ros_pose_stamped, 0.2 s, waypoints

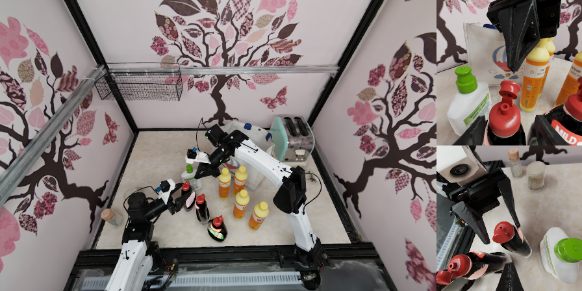R 265 122 219, -33 70 -63, 94 23 -23, 0. L 225 179 179, 62 -77 -13, -78 -63 3, 51. Camera -107 49 856, 64 -2 -76, -3 -100 0
right_pose: {position: {x: 0.2648, y: 0.1223, z: 0.2192}, orientation: {x: -0.594, y: -0.679, z: -0.173, w: 0.395}}
right_gripper: {position: 0.0000}
left_pose: {position: {x: 0.2249, y: 0.1791, z: 0.1789}, orientation: {x: 0.681, y: -0.315, z: 0.592, w: 0.294}}
left_gripper: {position: 0.0513}

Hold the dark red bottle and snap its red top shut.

right_pose: {position: {x: 0.2599, y: 0.1255, z: 0.2193}, orientation: {x: -0.586, y: -0.686, z: -0.180, w: 0.392}}
left_pose: {position: {x: 0.2344, y: 0.1755, z: 0.1826}, orientation: {x: 0.675, y: -0.311, z: 0.606, w: 0.283}}
left_gripper: {position: 0.0522}
